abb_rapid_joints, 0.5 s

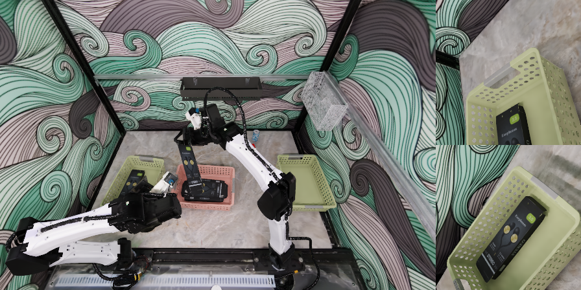R joints 37 113 119 -43 -31 29, 374 83 324, 25 82 -51, 52 -56 -65, 61. L joints -70 64 62 -74 -63 -22, 202 177 264, 88 19 -43, -20 -67 -71, 81. Camera -133 -66 883, 65 1 -76, 0 -100 -1
T_ROB_R: MoveAbsJ [36.6,112.9,119.4,-43.4,-30.8,28.7], vmax, fine, tool0;
T_ROB_R: g_MoveTo 61.4;
T_ROB_L: MoveAbsJ [-70.2,64.3,61.9,-74.0,-63.1,-22.4], vmax, fine, tool0;
T_ROB_L: g_MoveTo 80.7;

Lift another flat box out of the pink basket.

T_ROB_R: MoveAbsJ [37.4,109.2,117.1,-35.4,-22.8,47.8], vmax, fine, tool0;
T_ROB_R: g_MoveTo 55.1;
T_ROB_L: MoveAbsJ [-75.1,65.8,64.1,-63.2,-76.9,-16.7], vmax, fine, tool0;
T_ROB_L: g_MoveTo 79.8;
